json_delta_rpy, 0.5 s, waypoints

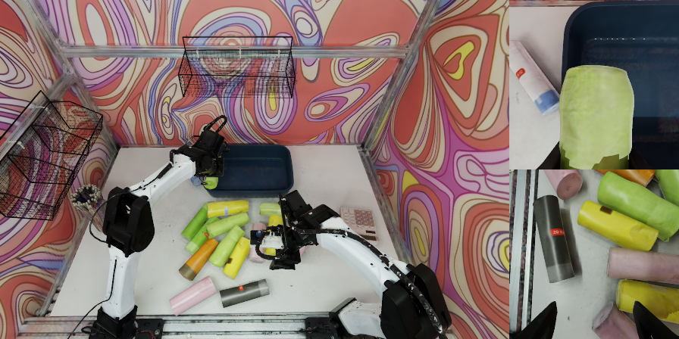R 182 -113 117, -5 49 -87, 100 2 -5, 72. L 504 94 124, 53 0 -85, 0 -100 0, 41. Camera -119 -61 885, 63 0 -77, -1 -100 0

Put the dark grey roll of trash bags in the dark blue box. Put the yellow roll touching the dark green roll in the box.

{"right": {"position": {"x": -59.7, "y": 27.3, "z": -12.3}, "rotation": {"roll": 3.2, "pitch": -2.1, "yaw": 12.9}}, "left": {"position": {"x": -0.3, "y": -0.4, "z": 0.8}, "rotation": {"roll": -0.1, "pitch": -0.1, "yaw": 0.0}, "grip": 0.00}}
